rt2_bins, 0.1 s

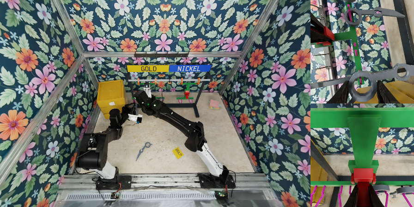R 472 109 251, 91 1 -42, 0 -100 -1, 16. L 433 209 188, 87 -49 -12, -3 18 -98, 40. Camera -117 68 886, 63 -1 -77, -1 -100 0

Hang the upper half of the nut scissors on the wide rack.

0 128 128 128 128 128 128 248 129 129 128 128 127 129 175
